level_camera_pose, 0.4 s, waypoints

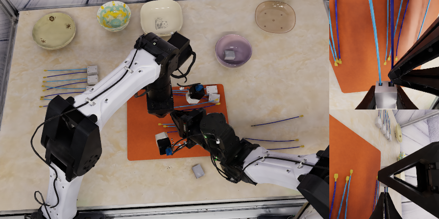R 1 759 287, -65 40 65, -5 -88 48, 3. L -38 760 302, 0 99 -14, 9 -14 -99, 24. Camera 853, -3 93 37, 100 4 0
R500690322435540565495412548003 L491690326500599486509486401024

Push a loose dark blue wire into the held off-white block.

R502688319436540566495412548014 L491690325501599485509485401000
